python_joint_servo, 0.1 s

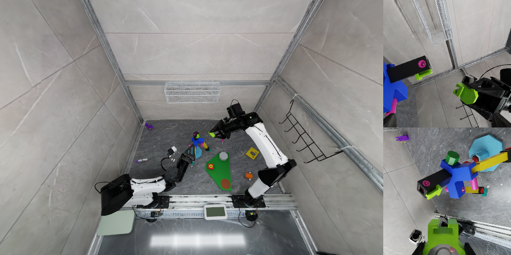R joints 23 97 113 -76 -33 58, 314 -74 337, 17 67 -72, -38 -63 -67, 38. L joints -62 67 18 64 -36 -61, 241 65 284, 89 -41 20, -31 -23 92, 90. Camera -122 65 910, 65 -1 -76, -1 -100 0
right.servo_j([0.401, 1.694, 1.969, -1.329, -0.581, 1.017])
right.gripper.move(0.038)
left.servo_j([-1.079, 1.174, 0.307, 1.121, -0.622, -1.064])
left.gripper.move(0.090)

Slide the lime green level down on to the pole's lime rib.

right.servo_j([0.460, 1.752, 2.062, -1.393, -0.456, 0.854])
right.gripper.move(0.000)
left.servo_j([-1.064, 1.177, 0.296, 1.081, -0.657, -1.046])
left.gripper.move(0.091)
